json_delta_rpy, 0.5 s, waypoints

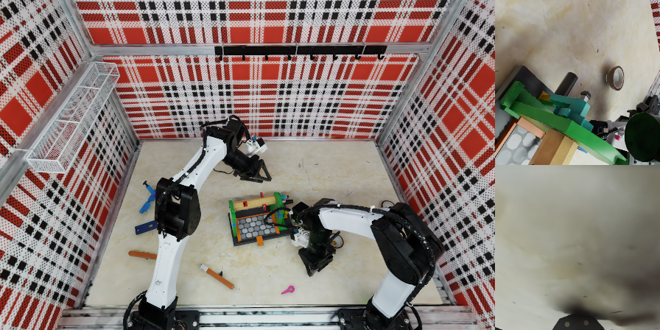R 146 -154 23, -39 0 -92, 46 -86 -20, 29. L 401 4 178, -15 -74 -65, -40 -56 73, 38. Camera -121 64 886, 64 -1 -77, -1 -100 0

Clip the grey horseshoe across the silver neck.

{"right": {"position": {"x": 23.0, "y": -23.0, "z": 48.3}, "rotation": {"roll": 14.4, "pitch": -0.5, "yaw": 5.8}, "grip": 0.00}, "left": {"position": {"x": 0.0, "y": 0.0, "z": 0.2}, "grip": 0.43}}
